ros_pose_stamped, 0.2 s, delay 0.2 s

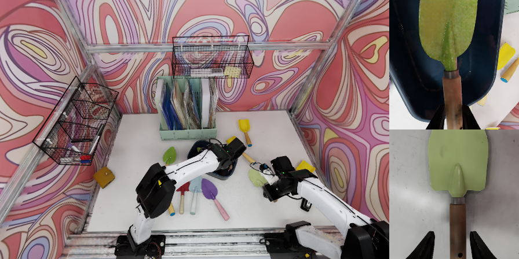R 190 -263 45, 16 6 -99, 38 -92 0, 43. L 307 -58 110, 41 -16 -90, 76 -49 43, 19. Camera -102 69 872, 63 1 -78, -1 -100 -2
right_pose: {position: {x: 0.1901, y: -0.2634, z: 0.0448}, orientation: {x: -0.977, y: -0.194, z: -0.085, w: 0.016}}
right_gripper: {position: 0.0431}
left_pose: {position: {x: 0.3066, y: -0.0576, z: 0.1099}, orientation: {x: 0.851, y: 0.474, z: 0.143, w: 0.175}}
left_gripper: {position: 0.0193}

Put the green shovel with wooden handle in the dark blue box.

right_pose: {position: {x: 0.2097, y: -0.2617, z: 0.0131}, orientation: {x: -0.974, y: -0.194, z: -0.113, w: 0.010}}
right_gripper: {position: 0.0404}
left_pose: {position: {x: 0.3068, y: -0.0568, z: 0.0705}, orientation: {x: 0.851, y: 0.479, z: 0.098, w: 0.194}}
left_gripper: {position: 0.0059}
